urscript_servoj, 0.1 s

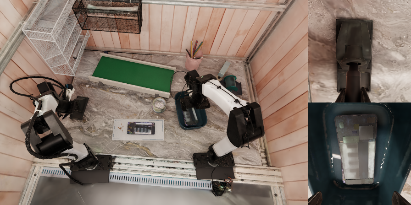R joints 20 90 64 -65 1 14, 248 -216 98, -1 -1 -100, 11 -99 0, 93. L joints 30 86 52 -41 12 37, 277 428 74, 31 -5 -95, -14 -99 1, 19. Camera -151 0 942, 46 -2 -89, -3 -100 0
servoj([0.3499, 1.5630, 1.1253, -1.1396, 0.0125, 0.2379]) # right
rq_move(2) # right
servoj([0.5270, 1.5024, 0.9152, -0.7187, 0.2114, 0.6417]) # left
rq_move(204) # left

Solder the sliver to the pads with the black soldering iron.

rq_move(1) # right
servoj([0.5461, 1.4719, 0.9620, -0.8546, 0.1875, 0.6797]) # left
rq_move(255) # left
